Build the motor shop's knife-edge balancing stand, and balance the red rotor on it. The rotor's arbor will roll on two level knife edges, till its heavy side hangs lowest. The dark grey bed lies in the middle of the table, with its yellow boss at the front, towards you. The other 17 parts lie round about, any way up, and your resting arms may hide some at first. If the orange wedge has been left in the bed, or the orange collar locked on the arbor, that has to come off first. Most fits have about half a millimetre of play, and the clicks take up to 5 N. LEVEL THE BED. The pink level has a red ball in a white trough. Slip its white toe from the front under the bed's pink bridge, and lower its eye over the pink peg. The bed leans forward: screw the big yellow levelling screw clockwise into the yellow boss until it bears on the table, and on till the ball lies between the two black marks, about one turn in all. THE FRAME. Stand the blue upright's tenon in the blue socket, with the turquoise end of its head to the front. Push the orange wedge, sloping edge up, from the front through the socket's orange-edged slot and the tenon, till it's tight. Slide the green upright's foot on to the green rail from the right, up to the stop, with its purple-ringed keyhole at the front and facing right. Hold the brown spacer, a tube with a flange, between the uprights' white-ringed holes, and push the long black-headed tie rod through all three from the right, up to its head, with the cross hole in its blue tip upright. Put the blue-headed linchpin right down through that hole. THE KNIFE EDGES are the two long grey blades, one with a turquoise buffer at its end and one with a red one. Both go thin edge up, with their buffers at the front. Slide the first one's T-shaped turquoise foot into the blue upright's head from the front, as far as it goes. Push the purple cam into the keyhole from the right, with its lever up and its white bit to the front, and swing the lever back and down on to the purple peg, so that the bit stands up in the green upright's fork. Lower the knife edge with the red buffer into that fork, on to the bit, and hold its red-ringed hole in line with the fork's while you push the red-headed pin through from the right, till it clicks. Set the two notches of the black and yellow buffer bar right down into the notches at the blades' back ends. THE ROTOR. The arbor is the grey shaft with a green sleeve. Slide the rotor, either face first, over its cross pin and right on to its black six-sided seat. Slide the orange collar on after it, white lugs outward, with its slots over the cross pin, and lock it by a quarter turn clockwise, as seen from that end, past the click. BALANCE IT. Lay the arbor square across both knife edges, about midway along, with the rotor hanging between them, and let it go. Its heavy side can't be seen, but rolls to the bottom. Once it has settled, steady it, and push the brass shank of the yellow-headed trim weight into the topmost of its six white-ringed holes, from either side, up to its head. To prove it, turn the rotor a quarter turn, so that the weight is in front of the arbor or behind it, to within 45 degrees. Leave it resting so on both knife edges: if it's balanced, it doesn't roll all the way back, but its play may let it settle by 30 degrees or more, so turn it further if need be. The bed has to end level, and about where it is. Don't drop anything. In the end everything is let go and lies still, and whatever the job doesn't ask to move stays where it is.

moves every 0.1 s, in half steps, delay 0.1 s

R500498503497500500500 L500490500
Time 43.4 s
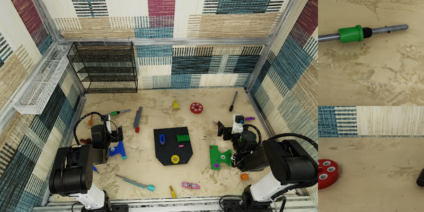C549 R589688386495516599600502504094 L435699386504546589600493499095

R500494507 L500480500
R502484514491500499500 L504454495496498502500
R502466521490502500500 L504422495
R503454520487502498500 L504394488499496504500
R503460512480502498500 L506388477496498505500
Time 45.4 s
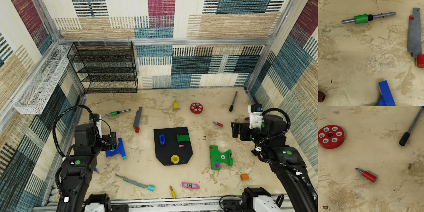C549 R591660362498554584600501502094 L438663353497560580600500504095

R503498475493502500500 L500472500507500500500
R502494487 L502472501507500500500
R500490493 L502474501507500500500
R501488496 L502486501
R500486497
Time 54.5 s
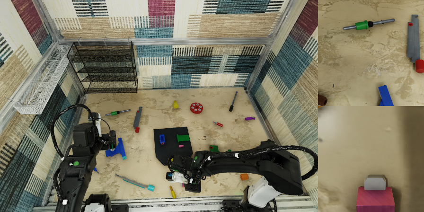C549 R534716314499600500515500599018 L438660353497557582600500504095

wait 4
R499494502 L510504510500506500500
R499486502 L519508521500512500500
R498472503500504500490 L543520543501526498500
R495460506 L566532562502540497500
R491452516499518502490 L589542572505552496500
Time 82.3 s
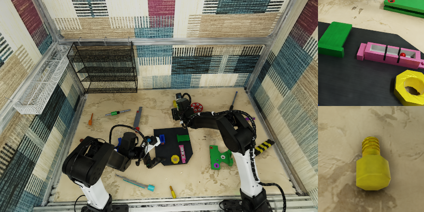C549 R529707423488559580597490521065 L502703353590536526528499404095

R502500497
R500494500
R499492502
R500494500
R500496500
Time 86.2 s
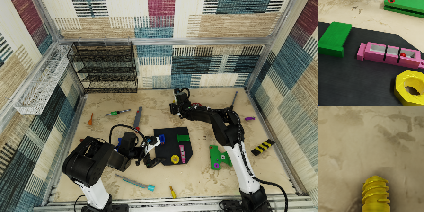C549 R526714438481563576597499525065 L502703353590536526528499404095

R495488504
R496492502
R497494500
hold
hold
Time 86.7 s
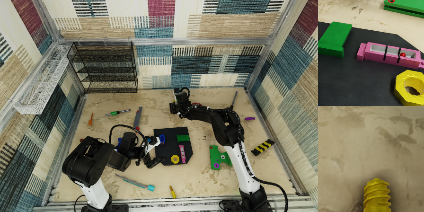C549 R525714438481562576597499525065 L502703353590536526528499404095

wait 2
R500496500502500501460
R500498500502500501460
R500498500502500501469
R500498500502500501484
R500498500502500501484
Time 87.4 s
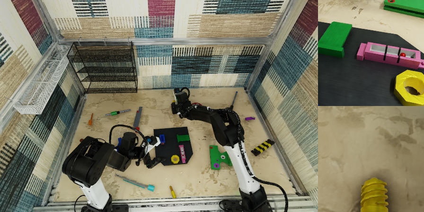C549 R525714438481562576597499525032 L502703353590536526528499404095

R500498500502500501484
hold
hold
hold
hold
hold
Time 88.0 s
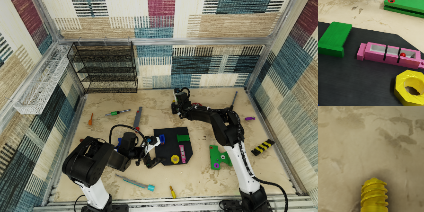C549 R525714438480562576597500525032 L502703353590536526528499404095

hold
R501498498498500499534
R501498498498500499534
R501498498498500499524
hold
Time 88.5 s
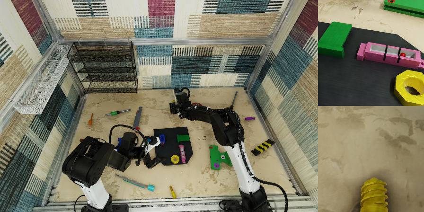C549 R525714438480562576597500525064 L502703353590536526528499404095

hold
hold
hold
hold
R500492497
R500488493
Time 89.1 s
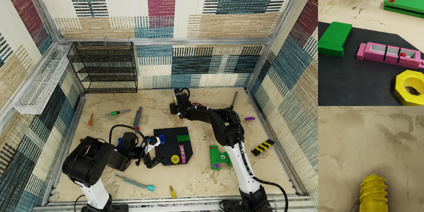C549 R526715438481563575597499525064 L502703353590536526528499404095

R504478484
R508470476
R511458471
R508448471506500502500
R506448467506500502500
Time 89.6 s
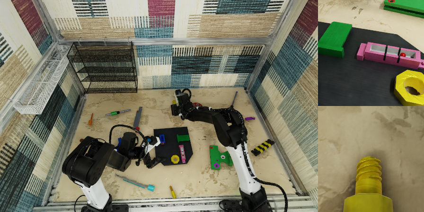C549 R528713434481565574597499525064 L502703353590536526528499404095

R505450466508500503500
R502458470508500503500
R497462473508500503500
R492470484508500503500
R491474491508500503500
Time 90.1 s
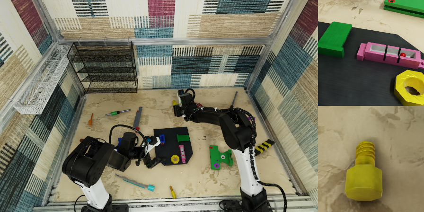C549 R530707427481564574597499525064 L502703353590536526528499404095

R492480497506500502500
R493484500506500502500
R493484500506500502500
R493484500506500502500
R493484500506500502500
R494484501
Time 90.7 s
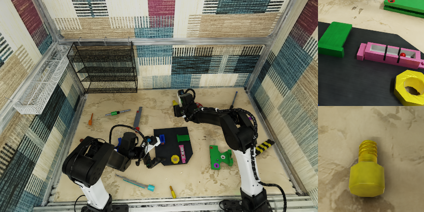C549 R530706426480564574597500526064 L502703353590536526528499404095

R495486504
R498492503
hold
hold
hold
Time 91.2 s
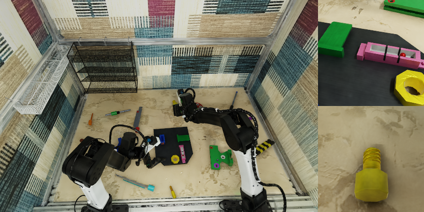C549 R529704426480562576597500526064 L502703353590536526528499404095

hold
R500504500501500496481
R498504499503500490481
R493506500506498477489
R490508500510498465500
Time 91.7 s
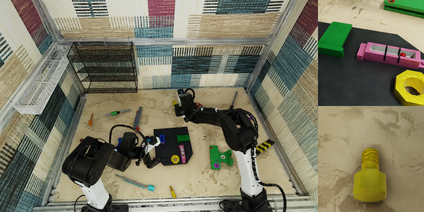C549 R529704426482561577597498525046 L502703353590536526528499404095

R492510501511496454500
R492512504513496448500
R496516505511498444500
R502530504507500443500
R507542500503500448500
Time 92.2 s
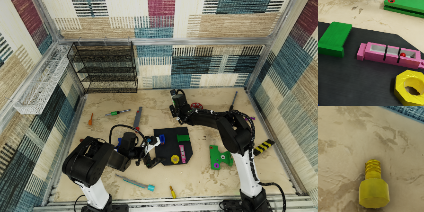C549 R525699426493556583593473526046 L502703353590536526528499404095

R510548497499502450500
R511548498496502460500
R510544500496502468500
R509542501495502476500
R509542501494502481500
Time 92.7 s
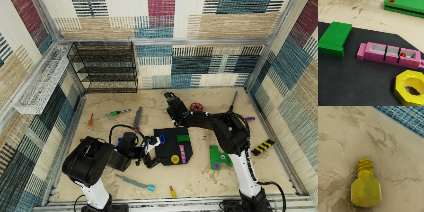C549 R524699425503552585585454525046 L502703353590536526528499404095

R506542502492500484500
R506544502492500487500
R503544502491500489500
R504542498493500490500
R504528498493500493500
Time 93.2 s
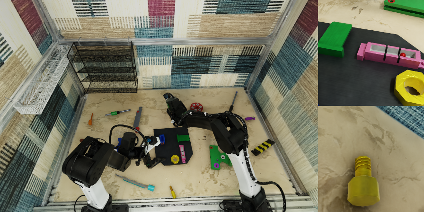C549 R525702425507553585583449525046 L502703353590536526528499404095

R503510500
hold
R499494502
hold
hold
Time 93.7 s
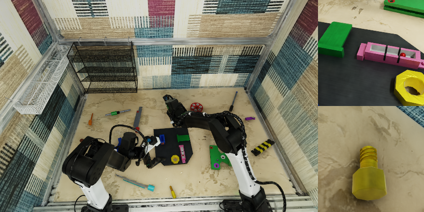C549 R525705425508554584581448526046 L502703353590536526528499404095

hold
R502498501500500507520
R502500501499500512520
R503500502497500525511
R505502504495500538500
R506500502493500547500
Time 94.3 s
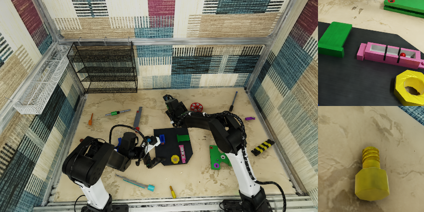C549 R525705425506555583583451527065 L502703353590536526528499404095

R512492504493502551500
R508478506497502549500
R501462506500500547500
R494452505502500541500
R491448506504498535500
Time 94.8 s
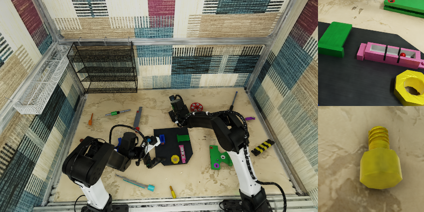C549 R527711424496562578592471527065 L502703353590536526528499404095

R494450505507500527500
R498454506506500522500
R501458506507500517500
R501458506507498515500
R504458505508498513500
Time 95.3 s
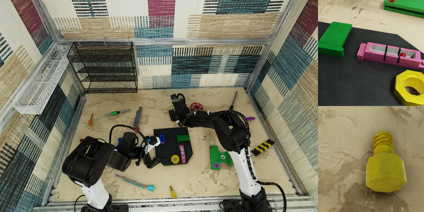C549 R526710424491562578594480527065 L502703353590536526528499404095

R503460507507500510500
R500470507507500507500
R496488502
R498504499
R501510496
